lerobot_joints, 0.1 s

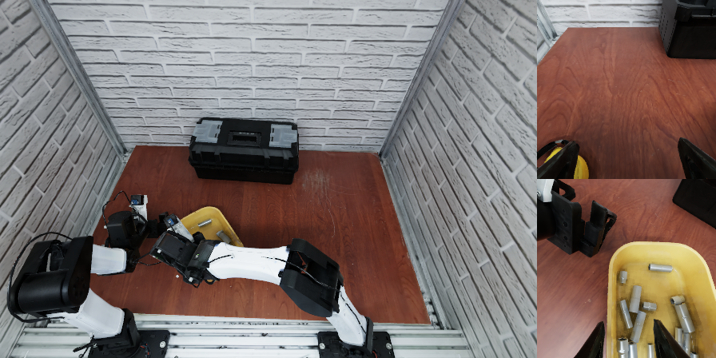R joints 72 120 93 -26 31 25, 248 173 121, 64 32 -69, 55 -83 12, 44. L joints 8 91 21 43 8 4, 378 334 68, 88 -1 -47, -1 -100 1, 93. Camera -119 -54 885, 63 -1 -78, 0 -100 2
{"right_j1.pos": 71.8, "right_j2.pos": 120.3, "right_j3.pos": 93.5, "right_j4.pos": -26.4, "right_j5.pos": 30.9, "right_j6.pos": 24.7, "right_grip.pos": 47, "left_j1.pos": 8.3, "left_j2.pos": 91.3, "left_j3.pos": 21.1, "left_j4.pos": 42.8, "left_j5.pos": 7.5, "left_j6.pos": 3.6, "left_grip.pos": 100}

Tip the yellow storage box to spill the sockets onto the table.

{"right_j1.pos": 72.7, "right_j2.pos": 122.9, "right_j3.pos": 97.2, "right_j4.pos": -29.1, "right_j5.pos": 30.8, "right_j6.pos": 25.6, "right_grip.pos": 47, "left_j1.pos": 8.3, "left_j2.pos": 91.3, "left_j3.pos": 21.1, "left_j4.pos": 42.8, "left_j5.pos": 7.5, "left_j6.pos": 3.6, "left_grip.pos": 100}
